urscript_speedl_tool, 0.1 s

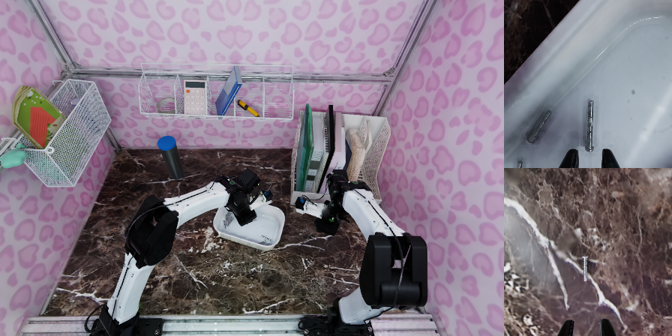R 238 785 394, -14 99 7, 47 0 88, 18. L -5 835 455, 26 96 12, 45 -1 -89, 19. Camera 876, 1 77 64, 100 -1 0

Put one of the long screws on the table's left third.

speedl(in_tool([0.000, 0.000, 0.000, 0.00, 0.00, 0.00]), a=5) # right
rq_move(202) # right
speedl(in_tool([-0.023, 0.003, 0.054, 0.00, 0.00, 0.00]), a=5) # left
rq_move(202) # left
